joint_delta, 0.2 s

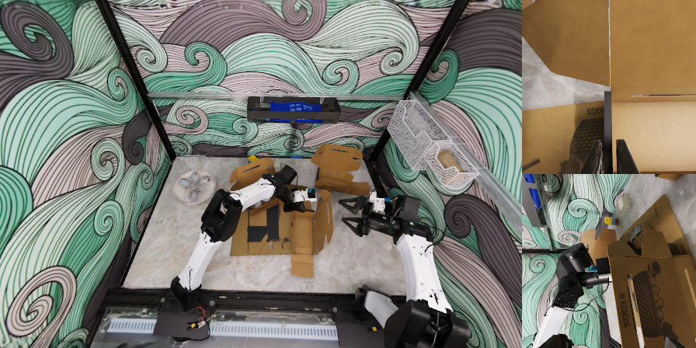R joints -19 61 48 -43 -64 35, 263 -237 230, 54 76 -37, -18 -32 -93, 92. L joints -39 135 111 -38 34 47, 365 -123 74, -6 -68 -73, -100 10 -1, 14. Camera -139 30 882, 65 4 -76, 5 -100 -1

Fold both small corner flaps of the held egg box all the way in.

R500500500500500500501 L497511498510492495486
